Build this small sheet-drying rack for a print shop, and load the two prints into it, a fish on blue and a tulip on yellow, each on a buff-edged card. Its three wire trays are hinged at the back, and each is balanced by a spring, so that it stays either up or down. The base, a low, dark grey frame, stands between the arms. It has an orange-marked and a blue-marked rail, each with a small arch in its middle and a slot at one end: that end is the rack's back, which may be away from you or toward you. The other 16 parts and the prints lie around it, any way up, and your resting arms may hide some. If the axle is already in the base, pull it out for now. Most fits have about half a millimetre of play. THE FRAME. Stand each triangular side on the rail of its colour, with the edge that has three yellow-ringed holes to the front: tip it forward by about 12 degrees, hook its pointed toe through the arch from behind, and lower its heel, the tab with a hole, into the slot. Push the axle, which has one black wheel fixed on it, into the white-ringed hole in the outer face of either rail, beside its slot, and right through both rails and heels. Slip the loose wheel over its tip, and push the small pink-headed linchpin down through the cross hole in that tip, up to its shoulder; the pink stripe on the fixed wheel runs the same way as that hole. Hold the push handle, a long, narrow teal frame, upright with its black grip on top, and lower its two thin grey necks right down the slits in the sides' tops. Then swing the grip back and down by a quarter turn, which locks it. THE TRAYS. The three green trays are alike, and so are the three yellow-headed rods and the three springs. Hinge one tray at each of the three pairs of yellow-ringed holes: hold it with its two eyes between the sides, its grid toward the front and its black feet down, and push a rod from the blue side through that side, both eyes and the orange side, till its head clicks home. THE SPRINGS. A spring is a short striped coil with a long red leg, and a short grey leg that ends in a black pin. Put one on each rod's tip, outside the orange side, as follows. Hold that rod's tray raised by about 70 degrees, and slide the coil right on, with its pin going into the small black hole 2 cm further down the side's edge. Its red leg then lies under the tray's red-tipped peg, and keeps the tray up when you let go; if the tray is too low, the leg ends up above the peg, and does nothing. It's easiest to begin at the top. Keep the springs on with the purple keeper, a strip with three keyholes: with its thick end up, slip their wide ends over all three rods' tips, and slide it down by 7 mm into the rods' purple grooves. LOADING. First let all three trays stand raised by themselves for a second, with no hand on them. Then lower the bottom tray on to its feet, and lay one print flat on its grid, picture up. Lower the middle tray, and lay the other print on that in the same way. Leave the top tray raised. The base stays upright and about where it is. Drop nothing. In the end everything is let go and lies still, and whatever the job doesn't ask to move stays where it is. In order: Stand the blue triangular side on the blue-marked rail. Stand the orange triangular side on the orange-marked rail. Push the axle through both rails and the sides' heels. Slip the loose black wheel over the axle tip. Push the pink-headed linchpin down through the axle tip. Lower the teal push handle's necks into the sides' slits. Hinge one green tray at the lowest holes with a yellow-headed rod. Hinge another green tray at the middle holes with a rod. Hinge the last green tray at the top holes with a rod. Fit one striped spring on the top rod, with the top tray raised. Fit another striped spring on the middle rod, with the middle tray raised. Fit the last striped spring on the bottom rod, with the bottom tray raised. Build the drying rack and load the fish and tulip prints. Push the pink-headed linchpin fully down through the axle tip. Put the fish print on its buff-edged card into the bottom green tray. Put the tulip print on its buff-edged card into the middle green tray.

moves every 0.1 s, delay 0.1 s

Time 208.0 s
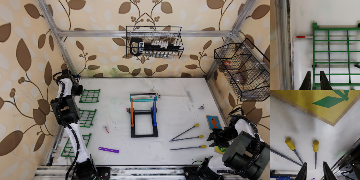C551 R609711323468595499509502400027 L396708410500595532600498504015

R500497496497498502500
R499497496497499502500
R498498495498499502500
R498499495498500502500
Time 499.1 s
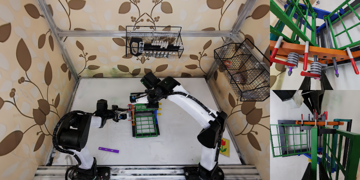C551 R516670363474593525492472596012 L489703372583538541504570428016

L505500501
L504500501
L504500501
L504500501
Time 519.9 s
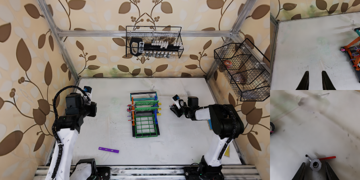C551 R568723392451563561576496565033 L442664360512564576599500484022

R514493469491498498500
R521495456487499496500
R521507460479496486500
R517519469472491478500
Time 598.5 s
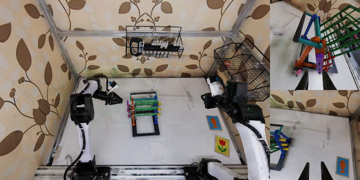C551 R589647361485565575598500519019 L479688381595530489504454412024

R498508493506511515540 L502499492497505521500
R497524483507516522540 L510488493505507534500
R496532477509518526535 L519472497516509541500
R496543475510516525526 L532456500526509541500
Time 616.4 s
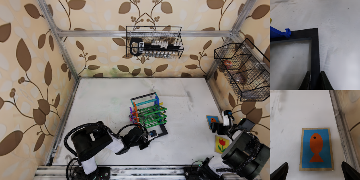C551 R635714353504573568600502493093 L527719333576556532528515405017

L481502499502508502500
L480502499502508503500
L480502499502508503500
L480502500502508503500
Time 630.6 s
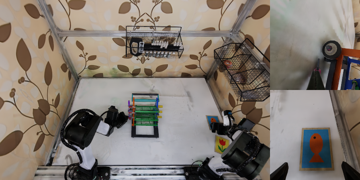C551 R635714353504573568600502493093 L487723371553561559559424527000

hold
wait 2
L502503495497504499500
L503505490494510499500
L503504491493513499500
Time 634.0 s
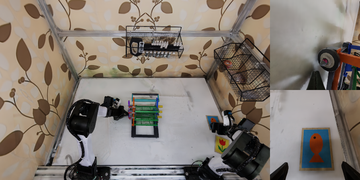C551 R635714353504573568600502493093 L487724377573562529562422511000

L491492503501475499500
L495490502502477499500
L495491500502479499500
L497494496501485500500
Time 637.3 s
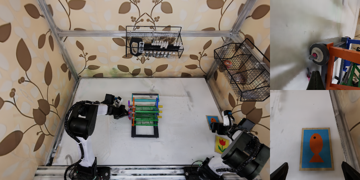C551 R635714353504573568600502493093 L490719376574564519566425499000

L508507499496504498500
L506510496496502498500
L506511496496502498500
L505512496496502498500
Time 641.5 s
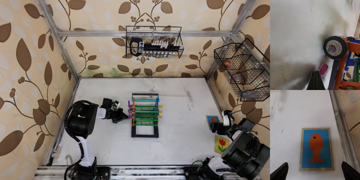C551 R635714353504573568600502493093 L486724372575562522562422510000

L491491502502495503500
L492492502502496502500
L493494501502496502500
L493496500501496502500
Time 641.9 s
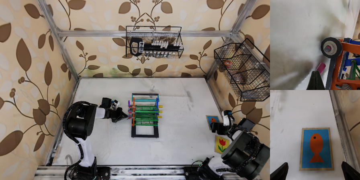C551 R635714353504573568600502493093 L485722372575562523562422511000

L494496500501497503500
L494495501502497503500
L494495501502497503500
L495496501502497502500
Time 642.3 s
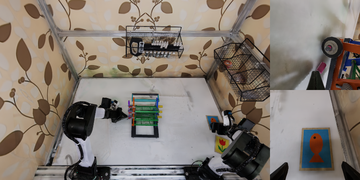C551 R635714353504573568600502493093 L484721372574563525563423511000

L497499501
L498501501
hold
hold
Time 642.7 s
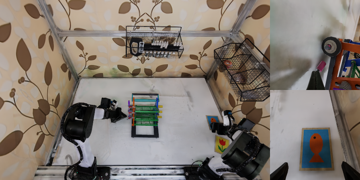C551 R635714353504573568600502493093 L484721372572564526563424512000

hold
hold
L500498502507503501517
L499496503514506503517
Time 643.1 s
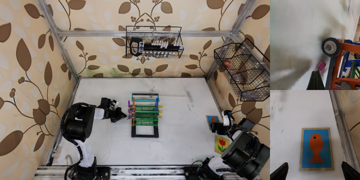C551 R635714353504573568600502493093 L484721372572564526563424512003

L497493502520509505513
L495490503525511507500
L495488502528511507500
L495488501529512508500
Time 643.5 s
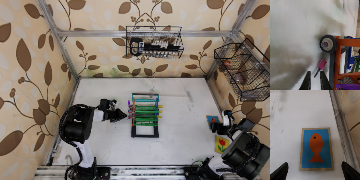C551 R635714353504573568600502493093 L482720371571562532567426493016

L495488500529512508500
L495487502530512508500
L495487504531511508500
L496487504532511508500
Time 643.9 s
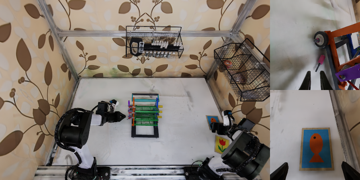C551 R635714353504573568600502493093 L480718369571559539570436469016

L500489503532511508500
L503491503533512508500
L504493502533512508500
L505493501533512508500
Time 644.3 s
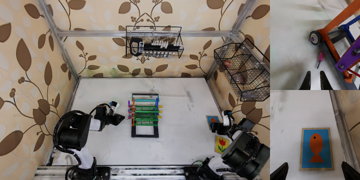C551 R635714353504573568600502493093 L480717368571553547570452448016

L504496500531511508500
L504499498529510508500
L505505497522509507500
L507509497517507506500
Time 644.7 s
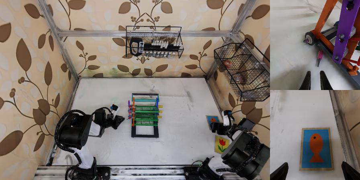C551 R635714353504573568600502493093 L480718365572546552568470433016

L510509499510505504500
L511510499503504502500
L509506501502503501500
L505504502
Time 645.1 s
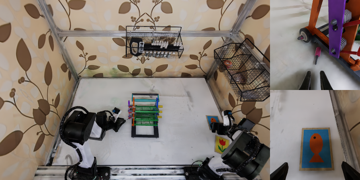C551 R635714353504573568600502493093 L482721364572546551566475429016

L504502503
L504501503
L504501503
L504502503
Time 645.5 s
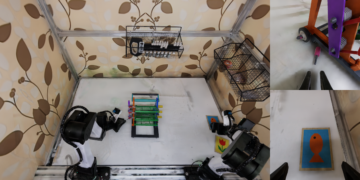C551 R635714353504573568600502493093 L482721364572546552566475429016

L503501503
L502500503
L501498503
L501499502
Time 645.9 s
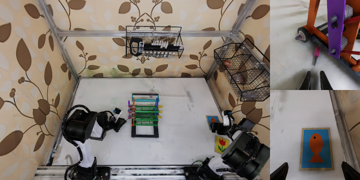C551 R635714353504573568600502493093 L483721364573545551565476428016

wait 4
L500501500
L502502500499501501500
L503504501
L505505502498502501500
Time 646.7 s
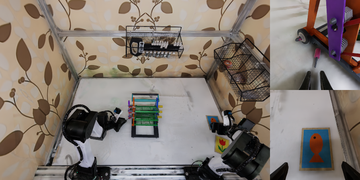C551 R635714353504573568600502493093 L483721365573545551565478427016

L504507502497501501500
L504506503497501501500
L505506502497501501500
L505506502497500501500
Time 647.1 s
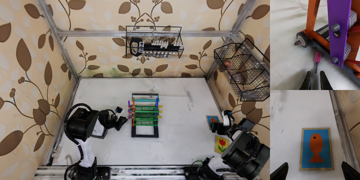C551 R635714353504573568600502493093 L485722367574545551564478426016

L505506501497500501500
L505506501497499500500
L504505500497499500500
L504504500497500500500
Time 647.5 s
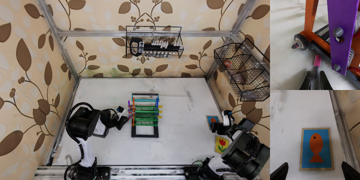C551 R635714353504573568600502493093 L487723368574546550563479426016

L502502500
L500502500
L499503498496499499500
L499504498496499499500
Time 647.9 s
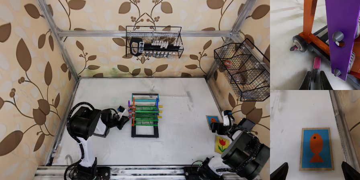C551 R635714353504573568600502493093 L488722369574546550563479425016

L499504498496499500500
L499503498497499500500
L499502498
L499502498
L499502498
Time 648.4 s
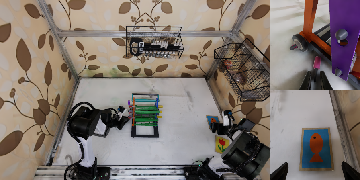C551 R635714353504573568600502493093 L488723368574546549563478426016

L499502498
L499502498
L499502498
L499502498
L499502498
L499502498
L499502498
L499502498
L499502498
L500501498
L500502498
L500501498
L500501499
L500501499
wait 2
L500501499499500500493
L500501499499500500493
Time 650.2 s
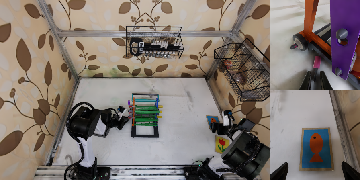C551 R635714353504573568600502493093 L488723368573546550564478426014

hold
hold
hold
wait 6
L501501499500501500490
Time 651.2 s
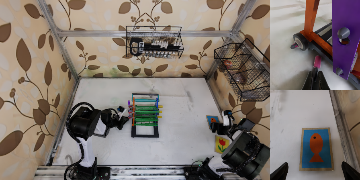C551 R635714353504573568600502493093 L487723368573547550564477427010

L500501499500501500490
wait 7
L498499498
L496498496
L493497493500502500498
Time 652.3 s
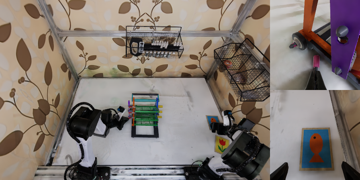C551 R635714353504573568600502493093 L488723368574547548563477426002

L490496492
L487496491
L485497490500501500498
L482495488
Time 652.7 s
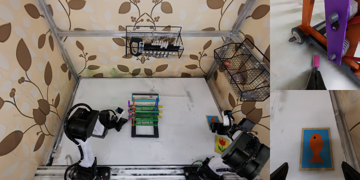C551 R635714353504573568600502493093 L484723364575547546562475426002

L479493487500501501498
L473490493501495503498
L468487500503490504498
L471486509506481506498
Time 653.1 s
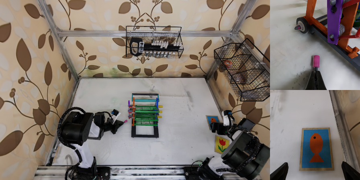C551 R635714353504573568600502493093 L477723359573550547565472429002

L474485519508474508498
L479486521509472509498
L480487521508472509498
L479488520508473509498
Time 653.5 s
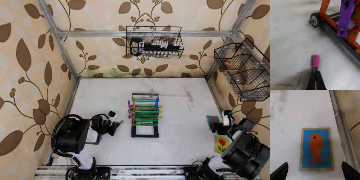C551 R635714353504573568600502493093 L472722358559555559579478442002

L478489518507473508498
L478489517507474508498
L478490515506474508498
L478490514506475507498
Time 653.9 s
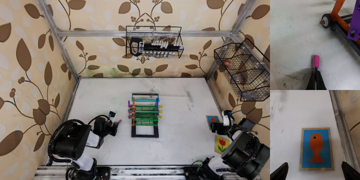C551 R635714353504573568600502493093 L470722359543559569589486456002

L479491513506476507498
L479491512505477506498
L480491510505477506498
L480490510505477506498
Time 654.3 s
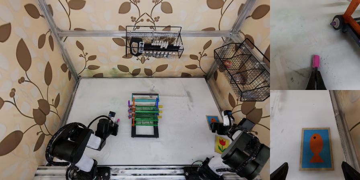C551 R635714353504573568600502493093 L467722360528560575595493470002

L482490509506478506498
L485488511507481504498
L488487512508483502498
L493489513508488500498
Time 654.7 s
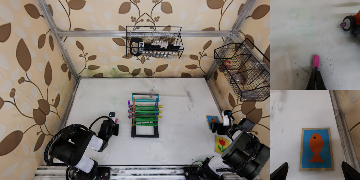C551 R635714353504573568600502493093 L465722360515560578598499482002

L499492513508493499498
L498498511506495499498
L497504506503496500498
L496504504501496500498
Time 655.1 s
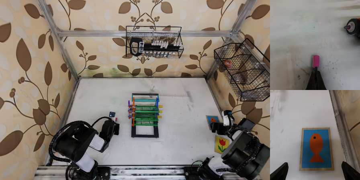C551 R635714353504573568600502493093 L466722362513557581599499485002

L496503502500496501498
L496503500499496501498
L495503500499497501498
L495503500499497501498
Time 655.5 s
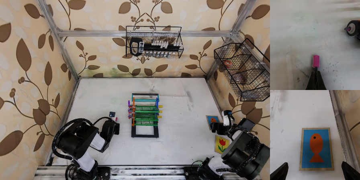C551 R635714353504573568600502493093 L466722362512556582599499486002

L495503500499497501498
L496503500499497501498
L496503500499497501498
L498501500500499501498
L501500499500501500498
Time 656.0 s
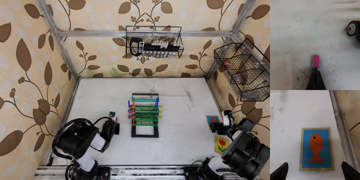C551 R635714353504573568600502493093 L466722362512556582599499486002

L501500499500501500522
L500500500500500500522
L500497501501500500516
L501494503
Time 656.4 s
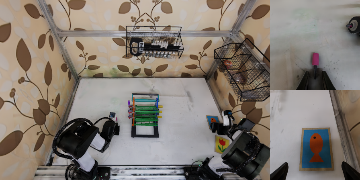C551 R635714353504573568600502493093 L465724361512558580599499486022

L501495503
L500495503
L501494503
L500495503
L501495503
L501495503
L500495503
L500495503
L501495502
L501495502
L501495503
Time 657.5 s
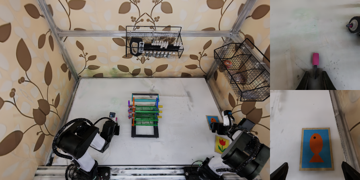C551 R635714353504573568600502493093 L465724361511558580599500486023

L501495503
L501495503
L502495503
L502496502
L502496502
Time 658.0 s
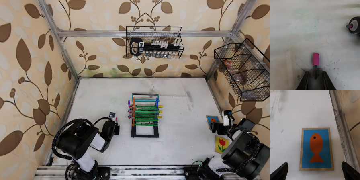C551 R635714353504573568600502493093 L465723361511558581599499486023

L501497502
L501497502
L501497502
L501497502
L501498501
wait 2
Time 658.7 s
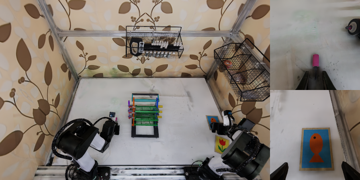C551 R635714353504573568600502493093 L465722362512557581599499486023

hold
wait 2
L498502496497501501500
L496504492493501503500
L496502490491502504500
